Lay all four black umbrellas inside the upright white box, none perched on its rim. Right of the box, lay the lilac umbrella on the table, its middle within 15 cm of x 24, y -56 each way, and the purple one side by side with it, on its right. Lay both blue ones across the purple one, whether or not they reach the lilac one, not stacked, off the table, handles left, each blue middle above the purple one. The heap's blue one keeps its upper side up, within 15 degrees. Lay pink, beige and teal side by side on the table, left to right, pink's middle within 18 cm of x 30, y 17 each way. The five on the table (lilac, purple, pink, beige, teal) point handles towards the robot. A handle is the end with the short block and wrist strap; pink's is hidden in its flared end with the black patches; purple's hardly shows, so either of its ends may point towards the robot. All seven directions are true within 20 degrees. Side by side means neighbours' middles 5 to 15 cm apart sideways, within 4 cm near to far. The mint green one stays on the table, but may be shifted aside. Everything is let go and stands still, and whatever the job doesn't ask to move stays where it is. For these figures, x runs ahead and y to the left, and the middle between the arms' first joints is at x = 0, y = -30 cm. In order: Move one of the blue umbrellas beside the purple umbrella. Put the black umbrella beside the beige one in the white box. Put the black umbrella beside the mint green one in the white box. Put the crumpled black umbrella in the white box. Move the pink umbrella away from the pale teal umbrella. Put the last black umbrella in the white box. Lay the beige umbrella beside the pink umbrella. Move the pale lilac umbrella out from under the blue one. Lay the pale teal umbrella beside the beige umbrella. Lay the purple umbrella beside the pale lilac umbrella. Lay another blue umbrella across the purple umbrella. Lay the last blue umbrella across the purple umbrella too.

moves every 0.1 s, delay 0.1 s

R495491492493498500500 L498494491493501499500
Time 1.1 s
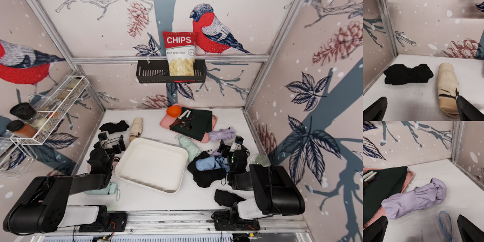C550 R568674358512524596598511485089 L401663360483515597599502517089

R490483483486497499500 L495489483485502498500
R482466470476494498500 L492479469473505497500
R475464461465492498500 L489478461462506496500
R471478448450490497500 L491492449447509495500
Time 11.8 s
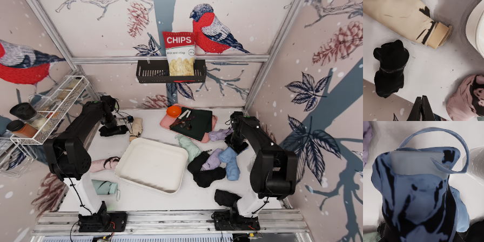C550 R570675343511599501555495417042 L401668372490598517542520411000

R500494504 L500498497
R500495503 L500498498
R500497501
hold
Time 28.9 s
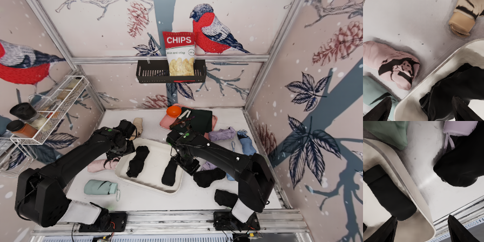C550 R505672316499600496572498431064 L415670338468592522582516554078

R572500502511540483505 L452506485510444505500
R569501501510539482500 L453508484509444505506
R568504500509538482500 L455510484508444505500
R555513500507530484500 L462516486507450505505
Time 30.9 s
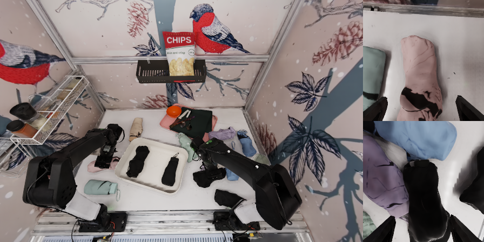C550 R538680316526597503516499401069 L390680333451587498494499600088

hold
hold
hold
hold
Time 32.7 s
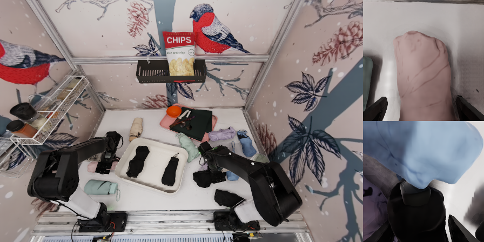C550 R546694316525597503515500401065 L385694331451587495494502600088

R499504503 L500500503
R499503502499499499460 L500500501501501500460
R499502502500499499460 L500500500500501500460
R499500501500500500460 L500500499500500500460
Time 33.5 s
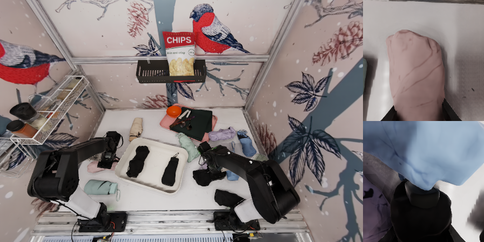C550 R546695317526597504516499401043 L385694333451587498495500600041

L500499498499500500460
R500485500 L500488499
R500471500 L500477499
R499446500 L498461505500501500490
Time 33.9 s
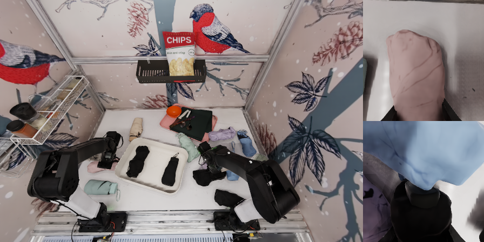C550 R546695317526597503516499401042 L385694332451587497495501600041

R499426500 L495446515502502500490
R483423500501494501490 L493450524503515500490
R468430497499487500490 L492462523502528500490
R448457496497478499490 L492478520499539500490
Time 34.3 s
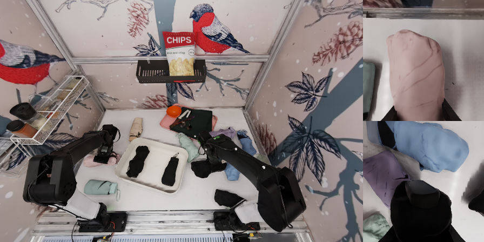C550 R541675323523597509519505402042 L384683336451587501502500600041

R437479499497474498490 L492485526500545500490
R430495503498472498490 L492489537502548499490
R427497509500471500490 L493490546504550499490
R424494514502470502490 L493489552506551499490
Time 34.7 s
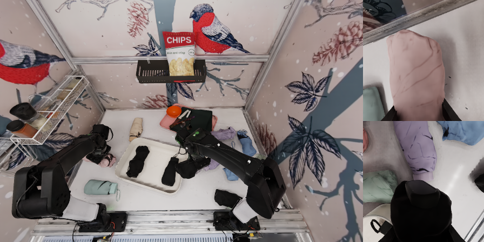C550 R522669324521597513541503409042 L381680337454588512535506594041

R422491518504469504490 L494487554508552499490
R420492519504468504490 L495486555509553499490
R419492519504467504490 L495486556509553499490
R418492518504467504490 L496487557510554499490
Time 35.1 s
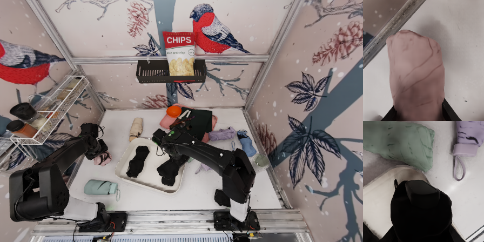C550 R493669329513597520569506428042 L378681347469591529576505565041

R419492517504466504490 L496485560511554499490
R422499516504466503490 L492486559514551499490
R425507514503465502490 L490489557514547499490
R444529510502474501490 L485500547514534500490
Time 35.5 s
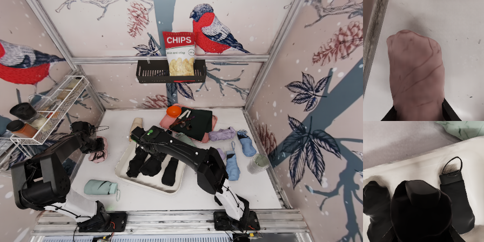C550 R467671337502596528588512454042 L374684356489593536597502525041

R461548507500483500490 L482509538514523501490
R478549503499490500490 L485508530514514501490
R481542504500494503490 L487503528514509501490
R483527503501496505490 L492499526513507501508
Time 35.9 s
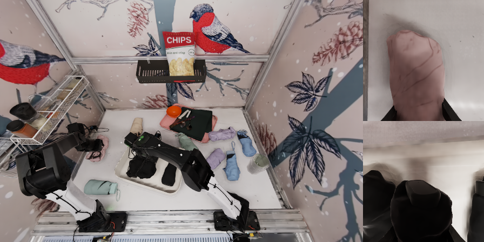C550 R457686339502596527594507468042 L369691360498592539600500505041

R484514503501497506490 L496499524512505500500
R485507502501497507507 L498502521510504499500
R487507501501497506500 L499504518509503499500
R491506499500497504500 L500502517508502499500
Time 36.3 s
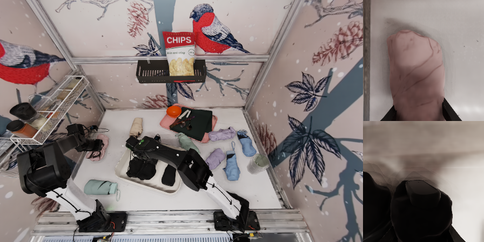C550 R455693340500596528594509469042 L368693362498591542600501502042

R491500499500497504500 L500500515507502498500
R491499499500497504500 L500499513507502498500
R492499499500498504500 L501499513506502498500
R492499499500498504500 L501499513506502498500
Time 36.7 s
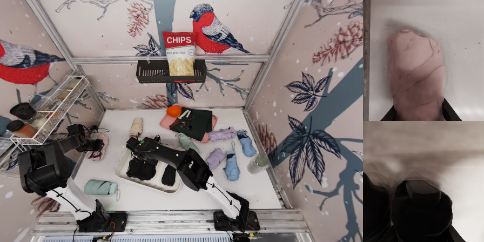C550 R455695340500596528595509469043 L368694363498590544600502502042

R492498499500498504500 L501498513506502498500
R492497499500498503500 L501498511505502498500
R493497499500499503500 L501497508504501499500
R495497499 L500497506503501499500
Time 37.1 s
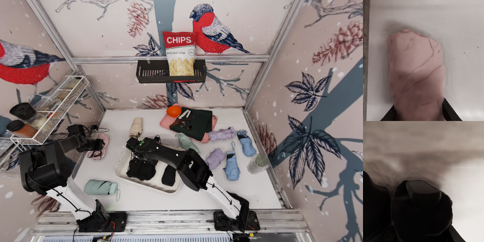C550 R454695340499596528595510470043 L368694365499589547600501501042

R496497499 L500497504
R497498498 L500497503
R499498498 L500497503
R500498498 L499497502
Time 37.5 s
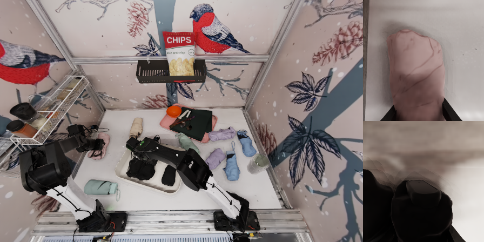C550 R453695340496596528595512471043 L368694366500588548600499500042

R500498498 L499497502
R500497498 L499497502
R501497498 L499497502
R501497499 L499497502
R501497499 L499497502
R501498499 L499497502
R501498499 L499497502
R501498499 L499497502
R501498499 L499498501
R501498499 L499498501
R502498500 L499498501
R502498500 L499498501
R502498500
R502499500
hold
R501499500500500500523 L500499500500500501530
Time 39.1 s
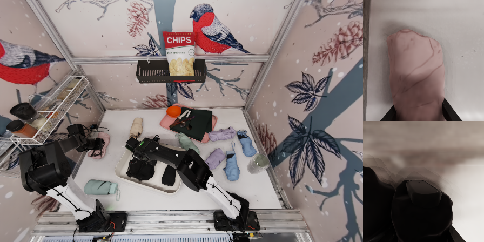C550 R453695340496596528595512471043 L368694366501587549600499500042

R501499500500500500523 L500500500500500501530
R501499501500500500515 L500500499500500500517
R501502502 L501502497
R502504502 L502503496
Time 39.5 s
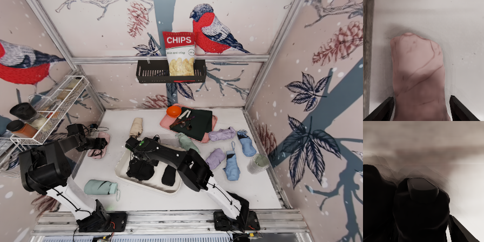C550 R453693339495596528595513471065 L367693367500587550600500500071

R501504502 L502503496
R502490502 L505493496
R502475502 L508484496
R507452499 L513467497
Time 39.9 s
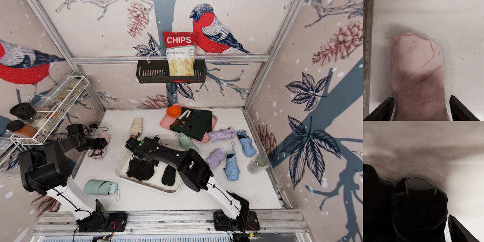C550 R453694339496596527595512471065 L367693367500587550600500500071

R510433498 L516452498
R533440486497487499500 L526445504499499501500
R553454477493474496500 L535448506496499500500
R570477467489464494500 L546468511491498499506
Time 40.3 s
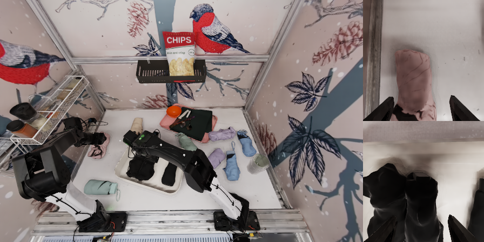C550 R455679338494596527595514473065 L371680368500586552600501499071

R569491470488460495500 L551486514486498498506
R565501471487457497500 L553502516484497499507
R559504470487455498500 L551515518481496499500
R558503469487454499500 L549521516480495500506
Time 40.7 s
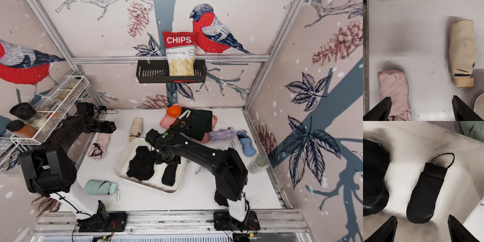C550 R484672325496599509600503509065 L390667379502587549600501493078

R560500468487454500500 L548519517481495500500
R563500466487453499500 L547515517482495501506
R567500464486453498500 L547514517482496501500
R568501462485453497500 L537525510483496502500
